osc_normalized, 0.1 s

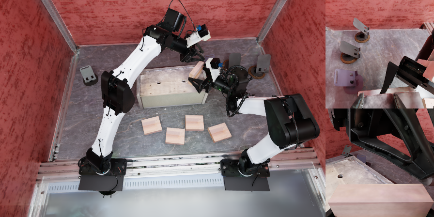R 375 -101 191, 58 81 -9, 81 -58 -2, 86. L 416 -113 258, 2 -86 -50, -100 -2 0, 35. Camera -138 35 845, 46 2 -89, 1 -100 -1

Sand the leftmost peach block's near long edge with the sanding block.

[0.000, 0.000, 0.000, 0.000, 0.000, 0.000, 0.04, 0.001, 0.000, 0.003, 0.000, 0.000, 0.000, 0.34]
